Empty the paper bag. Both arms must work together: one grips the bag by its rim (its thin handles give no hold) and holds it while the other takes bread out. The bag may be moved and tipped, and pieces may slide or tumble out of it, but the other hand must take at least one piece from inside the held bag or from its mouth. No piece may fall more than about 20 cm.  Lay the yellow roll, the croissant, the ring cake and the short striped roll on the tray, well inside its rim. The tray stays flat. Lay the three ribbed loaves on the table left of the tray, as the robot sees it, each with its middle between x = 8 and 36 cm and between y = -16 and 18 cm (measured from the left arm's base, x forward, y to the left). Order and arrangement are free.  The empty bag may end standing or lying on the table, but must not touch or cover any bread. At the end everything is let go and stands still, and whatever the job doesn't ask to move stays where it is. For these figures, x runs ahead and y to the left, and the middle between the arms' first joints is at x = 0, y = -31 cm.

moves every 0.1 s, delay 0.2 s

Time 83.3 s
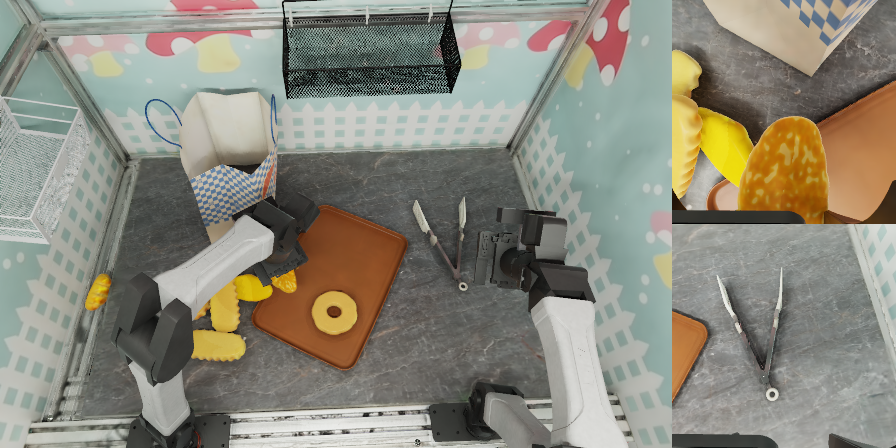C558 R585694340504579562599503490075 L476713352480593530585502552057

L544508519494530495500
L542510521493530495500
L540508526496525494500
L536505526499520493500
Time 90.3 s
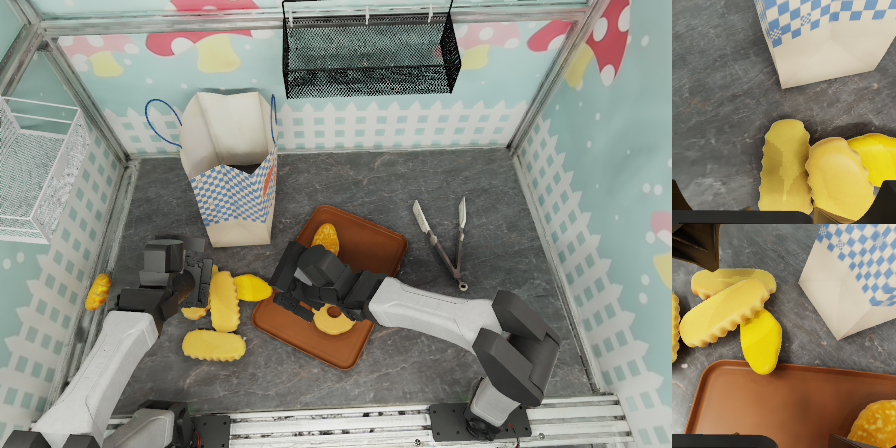C558 R481714342435566538538485591075 L422711340496577564599512492053

R467499501504490502500 L463497501512508503500
R475498500503493502500 L463497501512508504500
R482498500503494502500 L462497501512507504500
R484497500503495502500 L475497502511507504500
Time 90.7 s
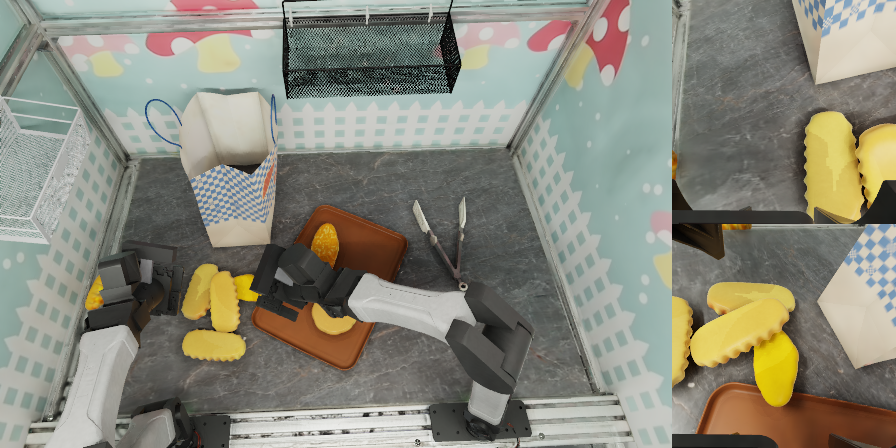C558 R474715342432565534531484594075 L408712338496572569599513492053

R485498499502496502500 L475497502510507504500
R486498499502496502500 L472499501509507504500
R486498499502496502500 L461500498509504505500
R487498499502497502500 L471501499507504504500
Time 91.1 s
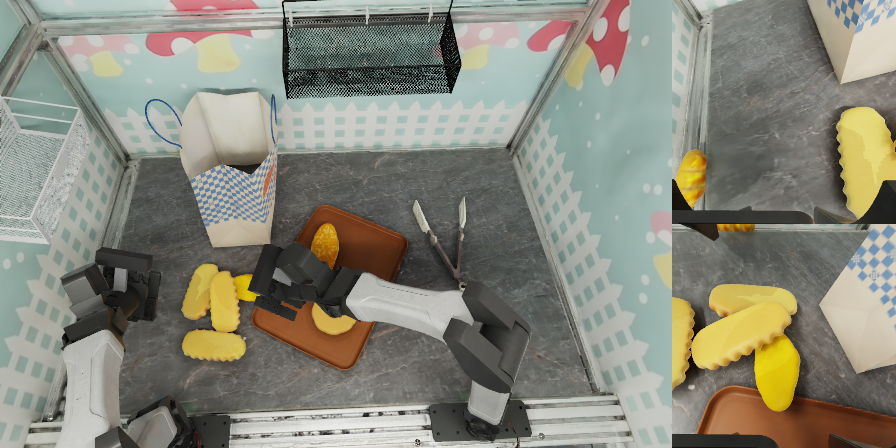C558 R473715343432565534530483594075 L397711337496567574598515491053

R487498499502497502500 L473499500508505505500
R489498499502497502500 L469498501508504505500
R493498500 L466498500507503504500
R497498501 L465496500507502505500
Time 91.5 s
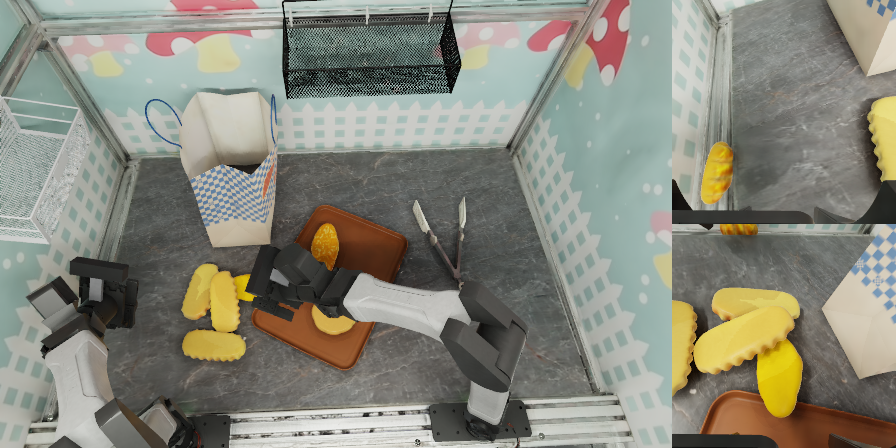C558 R471715342430564533528483594075 L387713334496565576598516492053

R499499501 L468489504508502506500
L469486505508502507500
L472487505506500506500
L476489504505499506500
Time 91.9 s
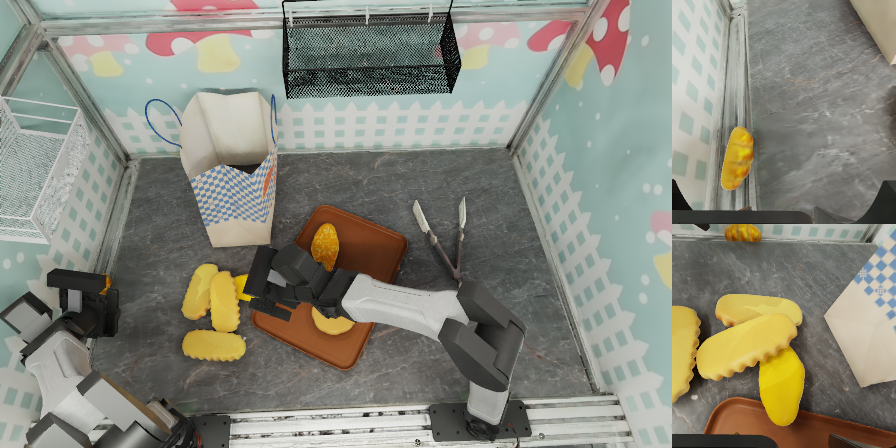C558 R469714342429563533527482594075 L377715331495564577599515494053

L480490503504499505500
L482491502504498505500
L482491502504498504500
L483491502503498504500
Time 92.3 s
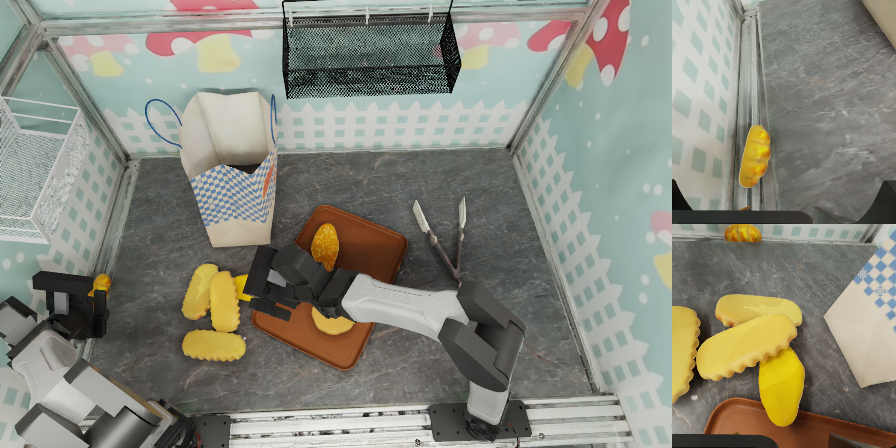C558 R469714342429563533527482594075 L373715331494563578599515495053

L483491503503498505500
L485490503503498505500
L486491502503498504500
L487491502503498505500
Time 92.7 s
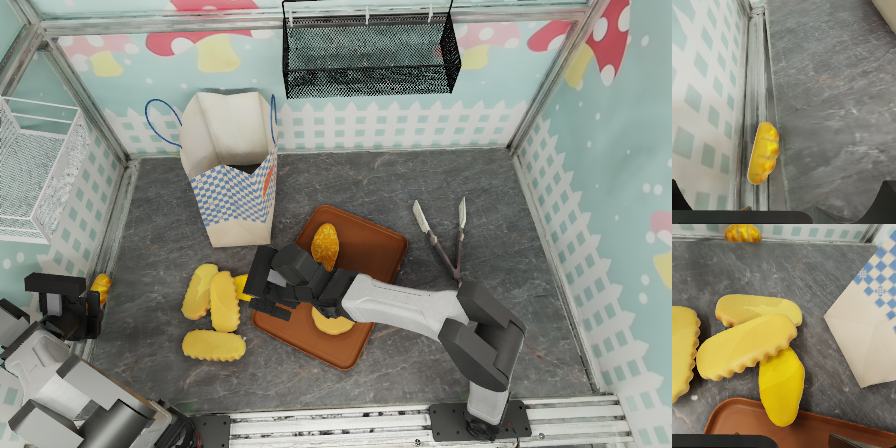C558 R469714342429563533527482594075 L370716330493563578599515497053

L489491503503499505500
L491491504503499505500
L491491504503499505500
L491491504503499505500
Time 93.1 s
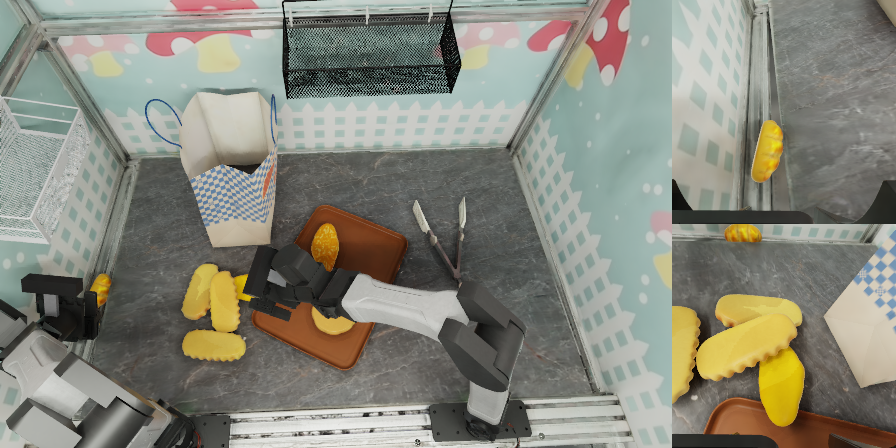C558 R469714342429563533527482594075 L369716330492563578599515498053

L491491503503499505500
L492492503502499504500
L494493502502499503500
L496495501
L498496500
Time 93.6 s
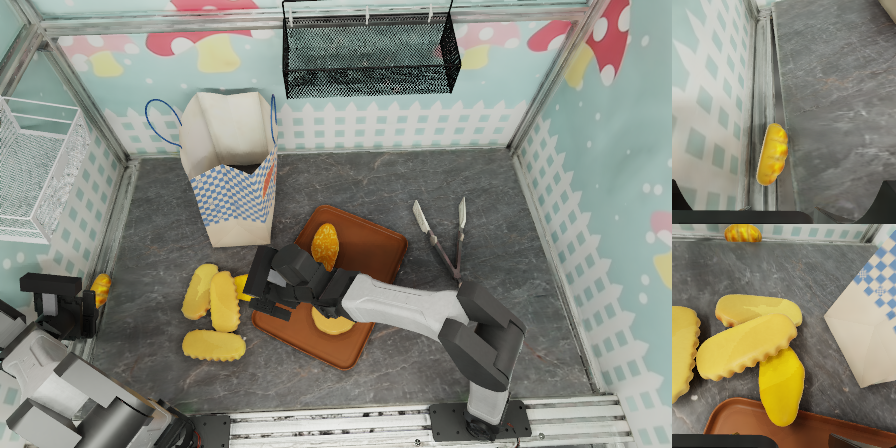C558 R469714342429563533527482594075 L368714331490561579598517498053

L499497499
L500498499
L500498499
hold
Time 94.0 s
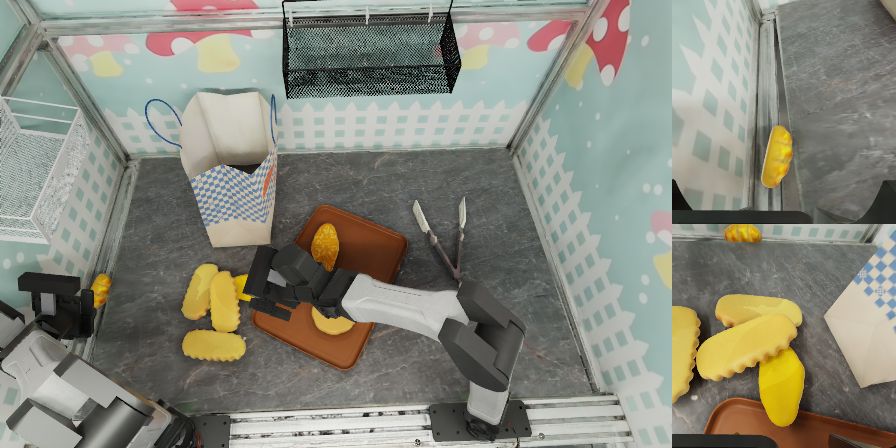C558 R469714342429563533527482594075 L367714331489560579598519499053

hold
hold
hold
hold
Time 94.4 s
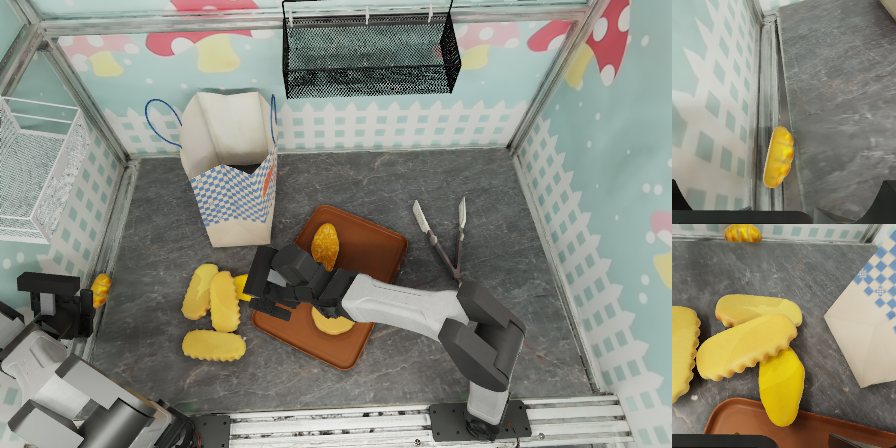C558 R469714342429563533527482594075 L367713331489560579598519499053

R492510505500501501500
R485518511501501502500
R477527515
R474524516501501502500
R476509514502501504500
R476499514503501505500
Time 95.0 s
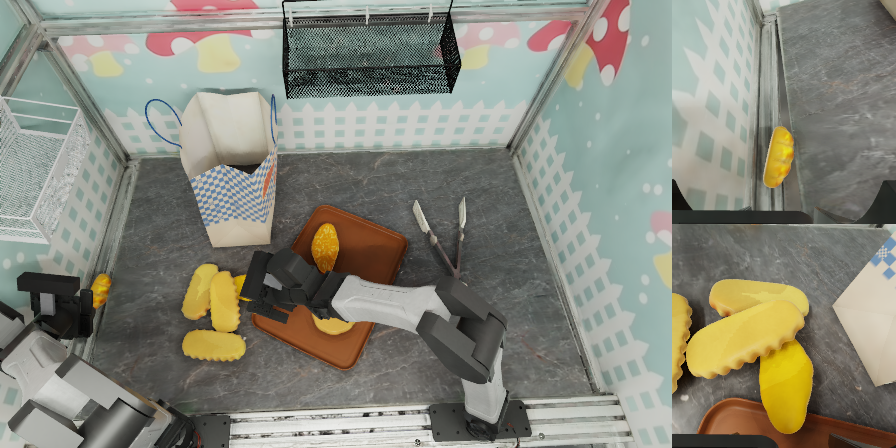C558 R467726344432567531527483595075 L367713331489560579598519499053

R477495513503501505500
R477497512503500505500
R481501509502500503500
R485502506
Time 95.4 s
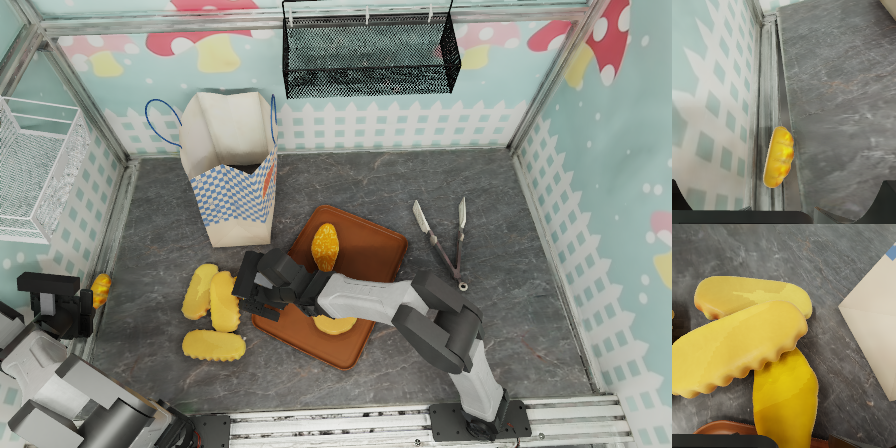C558 R461729347431565532527483595075 L367713331489560579598519499053

R487501505
R489505504
R490507503
R490508502
